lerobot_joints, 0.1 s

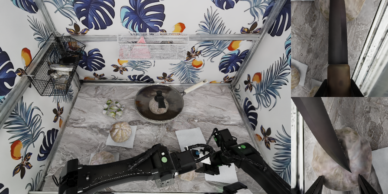R joints 12 52 33 -56 -32 -65, 145 -183 91, 10 56 -82, 99 -17 1, 52. L joints -79 94 87 -75 -14 5, 103 -7 172, 25 -7 -96, -96 -14 -24, 31. Camera -99 67 864, 66 -4 -75, -7 -100 -1
{"right_j1.pos": 12.2, "right_j2.pos": 52.2, "right_j3.pos": 33.1, "right_j4.pos": -55.9, "right_j5.pos": -31.9, "right_j6.pos": -64.7, "right_grip.pos": 56, "left_j1.pos": -79.1, "left_j2.pos": 94.4, "left_j3.pos": 87.2, "left_j4.pos": -75.0, "left_j5.pos": -13.6, "left_j6.pos": 4.5, "left_grip.pos": 33}

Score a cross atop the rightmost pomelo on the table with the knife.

{"right_j1.pos": 12.5, "right_j2.pos": 52.5, "right_j3.pos": 32.1, "right_j4.pos": -55.3, "right_j5.pos": -30.3, "right_j6.pos": -64.1, "right_grip.pos": 56, "left_j1.pos": -78.5, "left_j2.pos": 89.5, "left_j3.pos": 82.5, "left_j4.pos": -76.7, "left_j5.pos": -12.9, "left_j6.pos": 5.8, "left_grip.pos": 0}
